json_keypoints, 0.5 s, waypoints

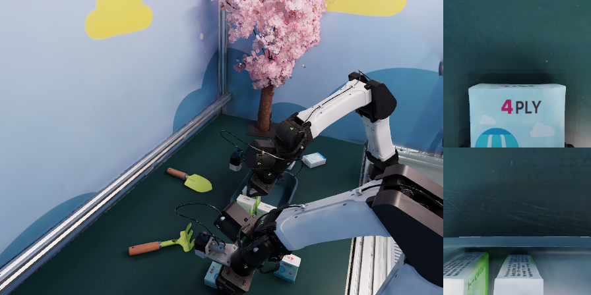R 360 13 69, 44 -1 -90, 0 -100 1, 19. L 316 272 19, 39 4 -92, 10 -100 -1, 61. Camera 157 611 651, 38 -74 -56, -89 -46 0
{"right": {"points": [306.5, 14.2, 177.0, 359.8, 32.5, 69.3, 359.8, -6.4, 69.7]}, "left": {"points": [268.5, 266.8, 128.8, 319.5, 231.9, 18.4, 311.6, 312.1, 18.8]}}

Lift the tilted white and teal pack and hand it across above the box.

{"right": {"points": [304.3, 12.0, 175.9, 356.6, 37.8, 67.4, 356.8, -17.3, 68.4]}, "left": {"points": [269.2, 266.6, 128.0, 319.2, 240.7, 17.7, 313.5, 302.3, 17.9]}}
